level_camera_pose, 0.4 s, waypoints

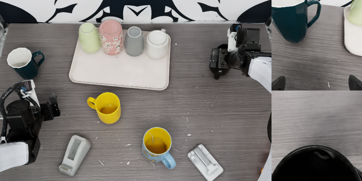R 335 794 535, -1 80 60, 100 2 0, 94. L -320 794 368, -9 49 87, 99 -5 13, 94. Camera 860, 0 89 45, 100 0 0
R584698384499580560600502500094 L420698342491549587599495513094

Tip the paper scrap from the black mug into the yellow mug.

R583698385499579562600500501065 L421697342501558581597478514094
